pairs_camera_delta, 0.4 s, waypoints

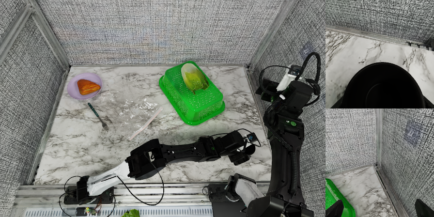R 437 -96 716, 33 -62 71, 94 31 -17, 91. L 365 178 849, 81 9 58, 27 82 -50, 82. Camera 894, 2 -52 -85

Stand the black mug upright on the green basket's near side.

R: position x=+0 y=+0 z=+0 grip=+1 | L: position x=+0 y=-1 z=-1 rotation rx=+0.1 ry=+0.0 rz=+0.0 grip=+9
